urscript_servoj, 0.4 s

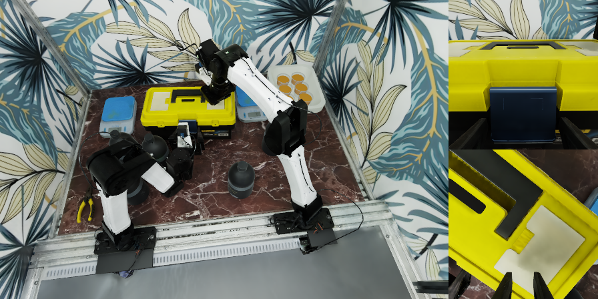R joints 32 125 135 -80 2 1, 413 -41 208, 28 17 -94, 53 -85 1, 21. L joints -51 111 30 78 -44 -2, 350 69 122, 99 -10 -5, -10 -99 0, 73. Camera -181 -28 852, 51 -4 -86, -10 -99 -2
servoj([0.5672, 2.1847, 2.3590, -1.3901, 0.0308, 0.0121]) # right
rq_move(197) # right
servoj([-0.8852, 1.9289, 0.5210, 1.3694, -0.7736, -0.0291]) # left
rq_move(48) # left

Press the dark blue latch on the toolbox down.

servoj([0.5675, 2.1678, 2.2563, -1.3491, 0.0190, -0.0022]) # right
rq_move(200) # right
servoj([-0.9297, 1.8963, 0.4703, 1.3775, -0.8105, -0.0292]) # left
rq_move(47) # left
